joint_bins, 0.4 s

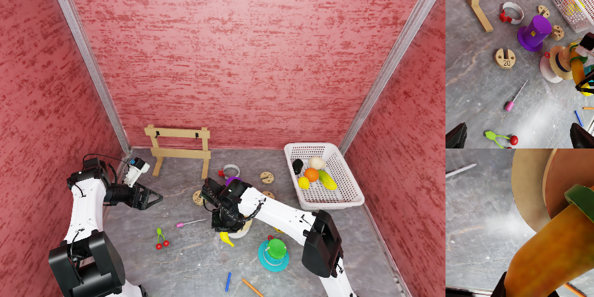R joints 54 123 112 -74 -4 55, 247 59 114, 1 10 -99, 0 -99 -10, 23. L joints 25 91 80 -73 50 48, 321 311 222, 39 -66 -65, -55 -73 41, 91. Camera -97 72 888, 69 0 -72, 1 -100 2

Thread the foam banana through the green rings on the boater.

123 127 127 128 128 123 34 128 128 128 128 128 128 255
